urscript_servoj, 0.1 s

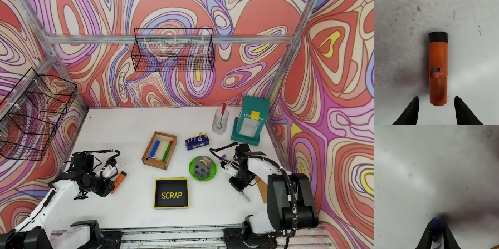R joints 2 84 41 -49 -2 -37, 203 -293 19, -4 3 -100, 62 -79 -5, 16. L joints 4 61 32 -43 11 32, 208 289 59, 30 -16 -94, -47 -88 0, 43. Camera -124 -49 874, 64 -2 -77, -3 -100 0
servoj([0.0321, 1.4584, 0.7125, -0.8496, -0.0317, -0.6401]) # right
rq_move(210) # right
servoj([0.0744, 1.0605, 0.5549, -0.7587, 0.1842, 0.5545]) # left
rq_move(134) # left

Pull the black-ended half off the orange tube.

servoj([0.0525, 1.4691, 0.7169, -0.7735, -0.0351, -0.6271]) # right
rq_move(218) # right
rq_move(131) # left
